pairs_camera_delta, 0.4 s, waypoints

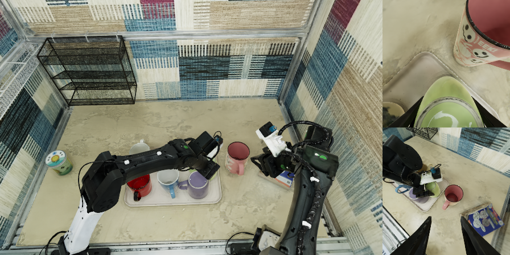R 220 89 728, -44 -4 90, 80 -47 37, 54. L 64 150 913, 36 28 89, 70 55 -46, 77. Camera 870, -2 -63 -77

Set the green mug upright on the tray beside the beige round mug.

R: position x=+0 y=+0 z=+0 rotation rx=+0.0 ry=+0.0 rz=+0.1 grip=+1 | L: position x=+2 y=+0 z=+4 rotation rx=-0.3 ry=+1.1 rz=+0.3 grip=-41
